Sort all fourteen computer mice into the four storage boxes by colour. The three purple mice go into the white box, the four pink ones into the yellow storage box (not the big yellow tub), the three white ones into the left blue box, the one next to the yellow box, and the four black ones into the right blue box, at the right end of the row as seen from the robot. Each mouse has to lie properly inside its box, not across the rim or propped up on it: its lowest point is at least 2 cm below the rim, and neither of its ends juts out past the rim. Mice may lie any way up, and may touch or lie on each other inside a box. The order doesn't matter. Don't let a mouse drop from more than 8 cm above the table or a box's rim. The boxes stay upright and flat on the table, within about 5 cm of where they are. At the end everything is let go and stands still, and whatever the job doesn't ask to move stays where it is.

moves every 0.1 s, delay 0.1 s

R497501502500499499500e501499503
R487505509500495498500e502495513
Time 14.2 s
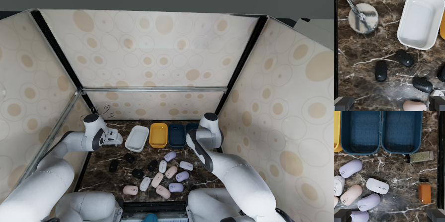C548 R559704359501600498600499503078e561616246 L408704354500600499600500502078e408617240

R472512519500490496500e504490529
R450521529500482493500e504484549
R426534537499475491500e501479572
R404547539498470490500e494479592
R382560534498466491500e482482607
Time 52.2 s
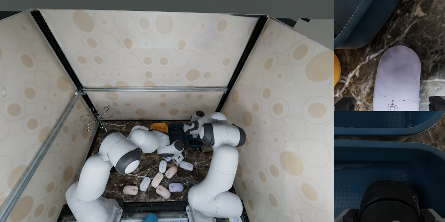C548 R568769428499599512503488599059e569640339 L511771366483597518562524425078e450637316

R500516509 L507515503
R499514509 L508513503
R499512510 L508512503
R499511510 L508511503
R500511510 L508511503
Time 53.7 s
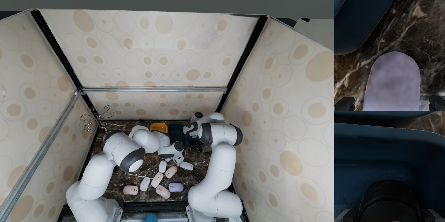C548 R567774431501599514502486599059e569644342 L513776366486597517562523425078e452641318

R500497497 L498498499
R500497497 L498498499
R500497497 L498498499
R500497497 L498498499
R500497497 L498497499500500500460
R500497497 L498497499500500500460
R500497496499500500514 L498497499500500500460
R500498496499500500509 L498498498500500500460
R500499497499500500509 L497498498499500500460
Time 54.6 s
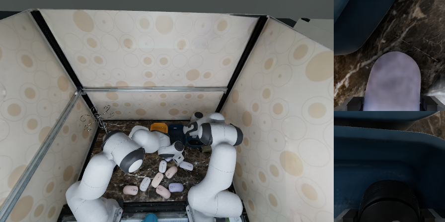C548 R567773431501599515502485599066e569644342 L513775367486597517562523425058e452641318

R500500498 L498499498499500500460
L498499499
hold
hold
R500487496 L500493500
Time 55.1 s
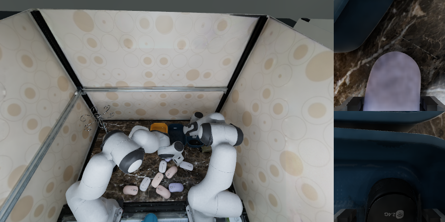C548 R568773430501599514502486599068e569642340 L513775366485597517562523425058e451639317

R500472492 L500486500
R499461489 L500481500
R494452488500498501500 L498463497
R489449488499495501500 L496448494
R484462484499492502507 L495441493
R482477481499490502507 L495439494
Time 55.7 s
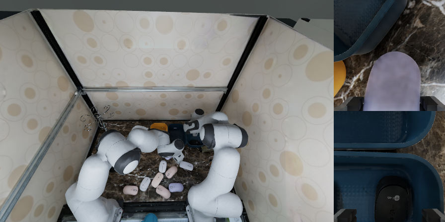C548 R565758427502599513500487599069e568634333 L512763367486597519563524426058e447634314

R483491479499489502506 L494446494
R481499475499487502500 L486459499495504500490
R479502473499485501500 L479471505493508500490
R477500472500484501500 L470485508492511500490
R475498472500483501500 L465494510491513499490
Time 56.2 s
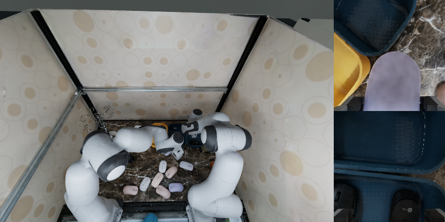C548 R558756418500600510487490599074e567629327 L507746369486597518558523422058e438625307

R475497471501483501500 L464499508491513499490
R476496471501482501500 L467501507491514498490
R477496471501482501500 L469500506491514497490
R477496472501482501500 L470499506492514497490
R477496472502482501500 L470498507492513497490
